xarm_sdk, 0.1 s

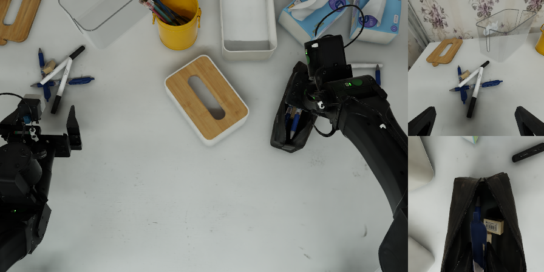R 432 -224 70, 34 0 -94, -32 -94 -11, 13. L 383 304 107, 93 5 -37, 0 -99 -13, 89. Camera 153 6 868, 23 -2 -97, 0 -100 2
right.set_servo_cartesian([432.2, -224.1, 70.0, -173.2, -18.4, -20.7])
right.set_gripper_position(122)
left.set_servo_cartesian([383.4, 304.0, 106.8, -160.3, -67.1, -18.0])
left.set_gripper_position(850)

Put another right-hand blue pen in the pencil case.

right.set_servo_cartesian([437.9, -224.3, 57.7, -172.7, -20.2, -21.3])
right.set_gripper_position(0)
left.set_servo_cartesian([383.4, 304.0, 107.0, -160.3, -67.1, -18.0])
